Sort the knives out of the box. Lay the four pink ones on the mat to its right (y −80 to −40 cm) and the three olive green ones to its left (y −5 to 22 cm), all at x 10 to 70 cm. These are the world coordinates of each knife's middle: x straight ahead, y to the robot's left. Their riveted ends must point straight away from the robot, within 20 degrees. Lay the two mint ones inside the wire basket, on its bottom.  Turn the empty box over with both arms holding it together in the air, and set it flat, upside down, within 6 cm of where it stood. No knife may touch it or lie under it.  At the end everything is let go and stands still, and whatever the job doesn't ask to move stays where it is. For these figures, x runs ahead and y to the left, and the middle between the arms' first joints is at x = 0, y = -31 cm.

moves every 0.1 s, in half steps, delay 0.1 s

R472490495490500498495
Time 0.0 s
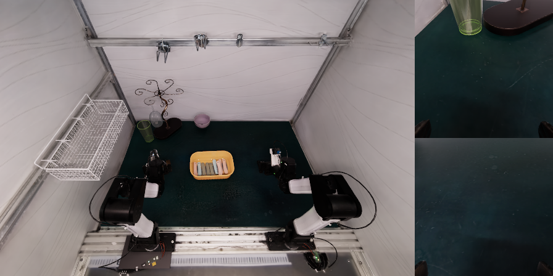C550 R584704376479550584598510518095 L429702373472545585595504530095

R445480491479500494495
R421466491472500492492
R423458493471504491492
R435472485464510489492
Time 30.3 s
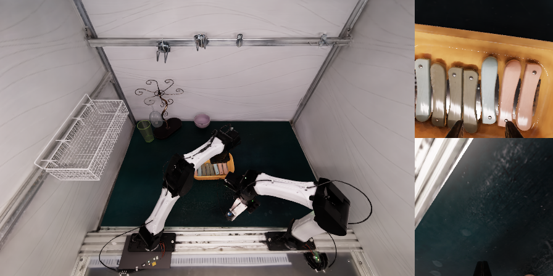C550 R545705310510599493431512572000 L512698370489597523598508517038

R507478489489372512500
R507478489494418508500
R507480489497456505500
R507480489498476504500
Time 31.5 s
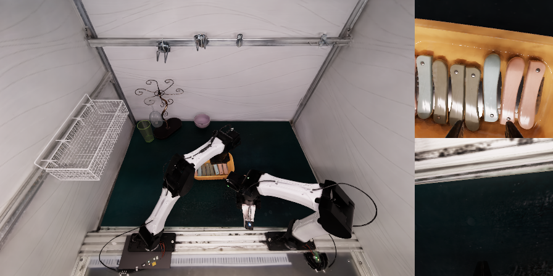C550 R546703309508599493401509513000 L512698370488597522598508518038

R497498503
R497498503
R497498503
R497498503
R497498503
R497498503
R497498503
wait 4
L504526502500498500495
L508550503500496500495
L507570502498496501493
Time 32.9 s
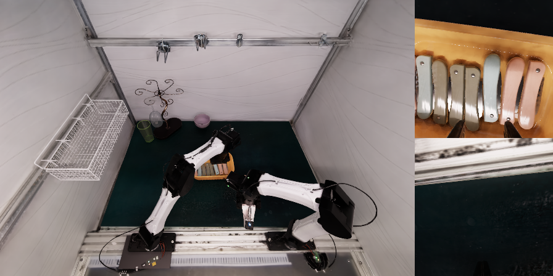C550 R546703309508599493401509513000 L512699370488597523598508518035

L502576499498496501495
L500566500
L501550502
L504532505
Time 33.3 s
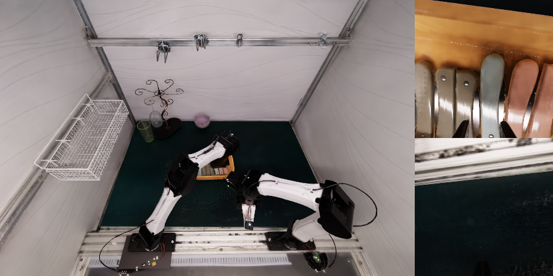C550 R546703309508599493401509513000 L512709369486597521598510519029

L503528503
L498528501
L497530500
L495530497
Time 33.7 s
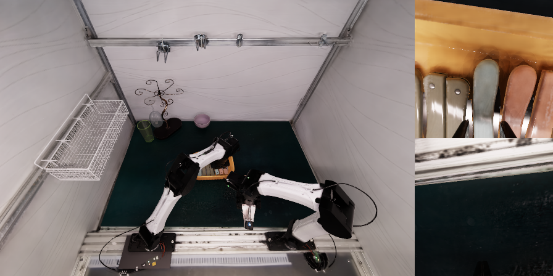C550 R546703309508599493401509513000 L513712370488597522598508519029

L495530497
L495530497
L495532497
L495532497
L495532497
L495532497
L495532497
L495532497
L495532497
L495532497
L495532497
L495532497
L495532497
L495532497
L495532497
L495532497
L495532497
L495532497
L495532497
L495532497
L493532495498500501495
L495532497498500501495
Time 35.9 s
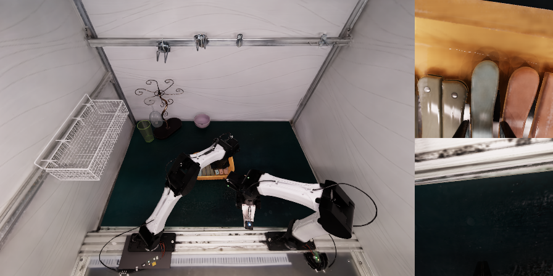C550 R546703309508599493401509513000 L513713370488597523598508519029

L493534495497500503493
L492532494
L491534492495500504492
L489532491495500504492
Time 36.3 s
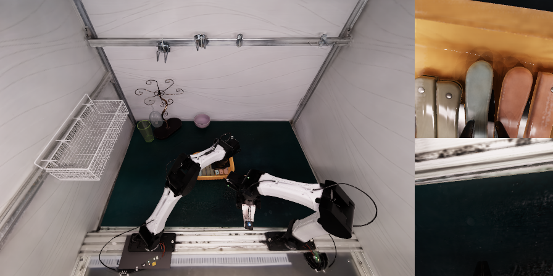C550 R546703309508599493401509513000 L514713371489596524598507519020

L488532489495500504493
L485532489494498505495
R500502500505548496531 L482528489492498506495
R500500500508594494531 L481522487491498508495
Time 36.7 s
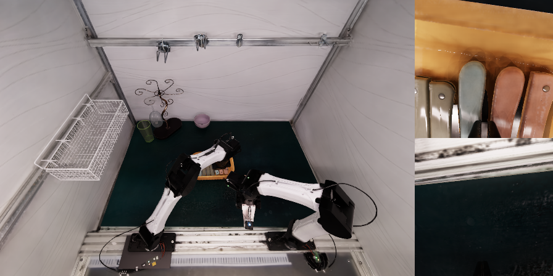C550 R546703309508599493401509513000 L516714371491596526598505518008

R500500500511634491521 L478502487492498509500
R500500500511654488500 L478482487492498509500
R500502500511652488500 L478454487492498509500
R502502499511644488500 L484424493494498505500
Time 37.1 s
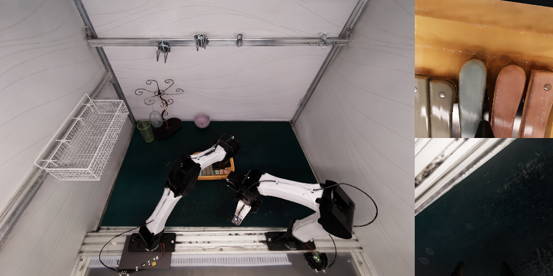C550 R546702309508599493426510567031 L515713370490596524598506518000

R502502499509626489500 L486412496
R502502499509622489500 L486404496
R502502499509622489500 L482400492495498504500
R502502499508614491500 L481404490495498504500
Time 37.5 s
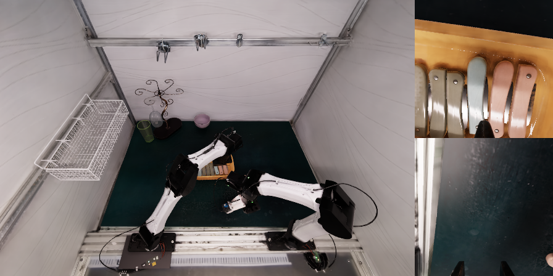C550 R546702309508599493480509598031 L516702371490596524598506518000

R502502499508612491500 L466410487500500506500
R502502499508610491500 L446424480501500507500
R502502499508610491500 L433420481505502509500
R502502499506584492500 L441416490510502505500
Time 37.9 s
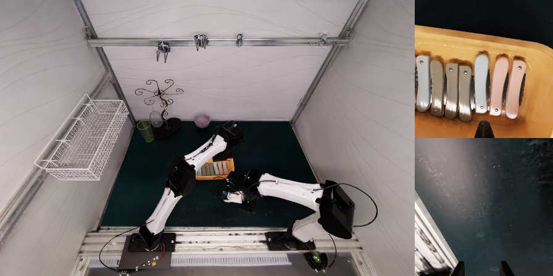C550 R545702309508599493533504594031 L515692370489597524598507518000

R493494522506564495500 L441392498518502500500
R484488546507546496500 L435388501523504499500
R475482563510540497500 L426390497523504502500
R483492551507530496500 L438406501520504502500
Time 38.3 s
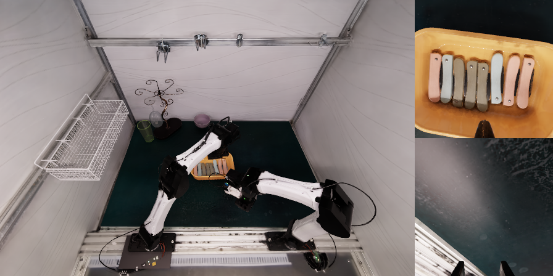C550 R543700313505600494561501579031 L508682368489596528598506517000

R490494550508526494500 L436408502523504502500
R491494555506528492500 L431412499523506502500
R486490570509530492500 L422408495525506502500
R490494556509524492500 L437412504526504499500
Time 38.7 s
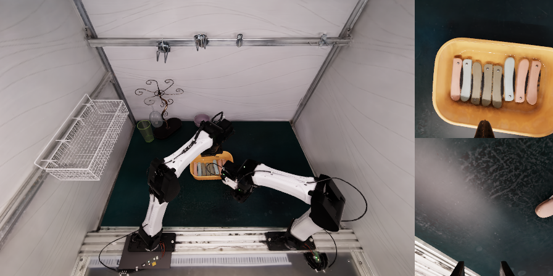C550 R538697321504600497571499570031 L500673367489594533599506515000

R493496553509524492500 L439408505528504499500
R494498555506526492500 L436410505530506501500
R489496570509532492500 L425412501530506501500
R494500558508526494500 L434420503527504501500
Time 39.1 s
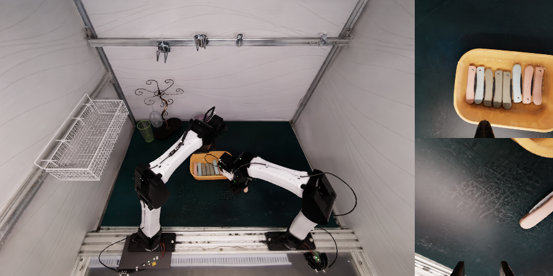C550 R535695330504600501579497561031 L492664367491590542599504513000

R493504556508526494500 L434412503528504499500
R491506557506526492500 L434412503530506501500
R486506570508530494500 L425410498531506502500
R493510556508524494500 L436422499528504502500
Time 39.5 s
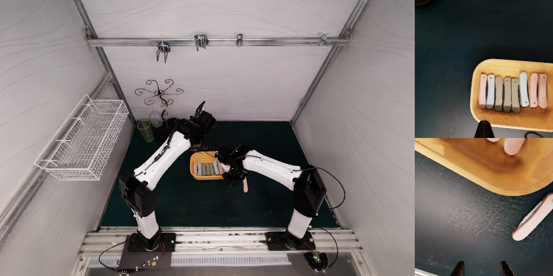C550 R531693338503600504586495551031 L484655367493586550599502512000

R496512556508526494500 L436416499530506501500
R493516559508528494500 L436414499530506501500
R484516574510532497500 L425412498531506502500
R493518559509526495500 L442422497527506501500
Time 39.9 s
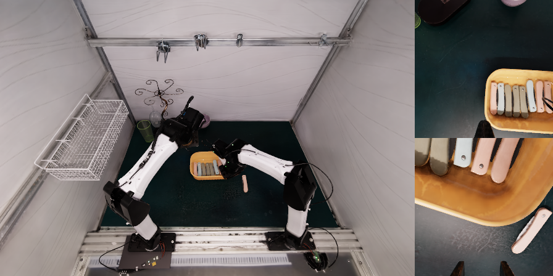C550 R527693347503600507592494540031 L475646367493581558599501510000

R494520558509526495500 L442418494528506499500
R491522563509528495500 L444418496530508501500
R484524577510530497500 L434412493531508500500
R492524562509526495500 L449424493526508499500
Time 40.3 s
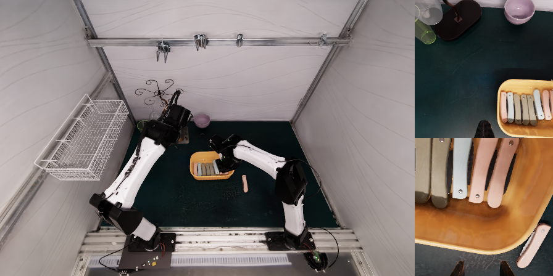C550 R524693354503599510595494530031 L467639366493576564600501509000

R495524559509526495500 L451418492528510499500
R494524563509528495500 L451416492528510499500
R487524577510532497500 L439406494533510498500
R495526562507526496500 L453412491533510498500
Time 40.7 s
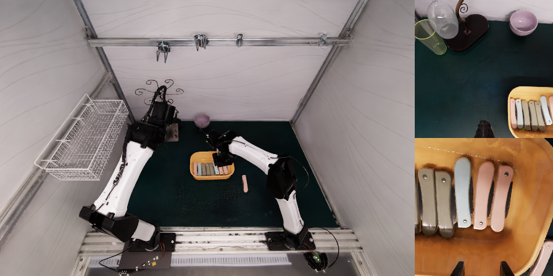C550 R520695364502599515599495516031 L457631366494571570600501508000

R509526535505518493500 L456402488536510499500
R516522513501510492500 L454398489537512500500
R513518510501508492500 L441392490537510500500
R513518510501506492500 L457402490534510500500
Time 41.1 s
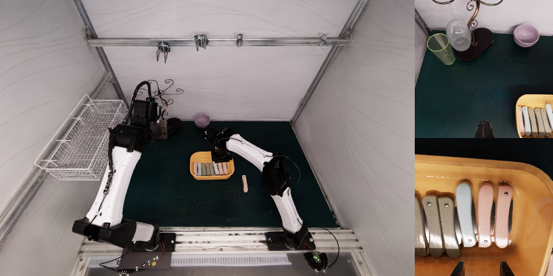C550 R518696369502599516600496509031 L449625366495566575600500507000

R512518511502504493500 L458402488535512501500
R509518511502502493500 L456404488535514501500
R508514509 L438398489537512503500
R505510506 L457406490534512503500
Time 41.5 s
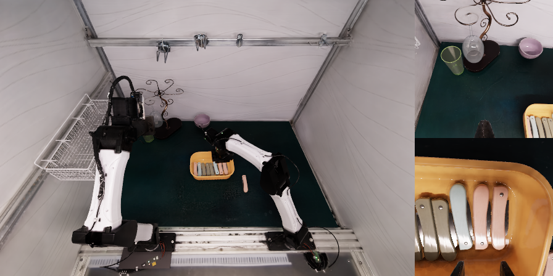C550 R519697370505599516600494507031 L439618366495560580600499507000

R501504504 L461410491532516504500
L456418495531516505500
L435420498531514505500
L459432501526514506500
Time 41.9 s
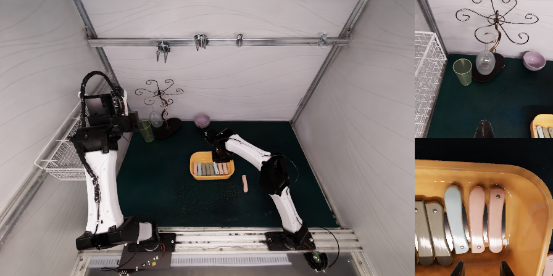C550 R520698370507598516599492507031 L428610365496553585600497507000

L461436504525516508500
L457438505523516509500
L436436502523514509500
L455444499521512509500
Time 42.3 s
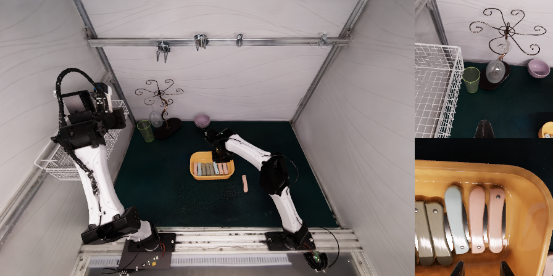C550 R520698370507598516599492507031 L417606367497549587600496506000

L462454501518514508500
L459460501515516508500
L442458500515512508500
L455464499512510508500
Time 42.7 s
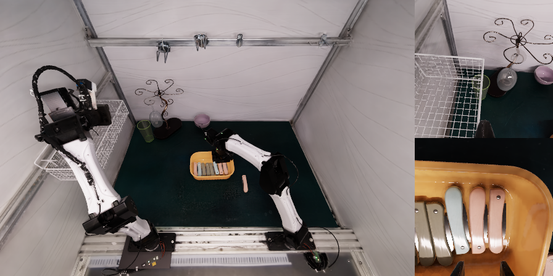C550 R520698370507598517599492507031 L403603369497544590600496505000

L470472499511512507500
L480470496509512508500
L478464493511510509500
L481466493511508509500
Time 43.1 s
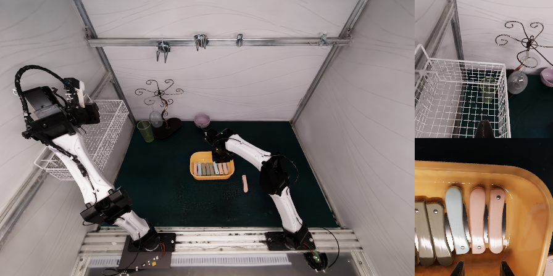C550 R520698370507598517599492507031 L394603371498544590600495504000

L488472492509508508500
L494474492508508506500
L494472492509508508500
L495472491509508508500
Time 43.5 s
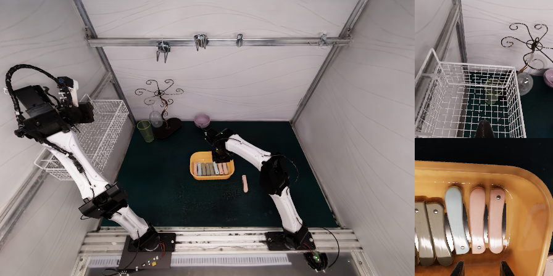C550 R520698370507598517599492507031 L390602371499544590600495504000

L495474491509506508500
L495472491509506508500
L499472493509506508500
L503470492509506508500
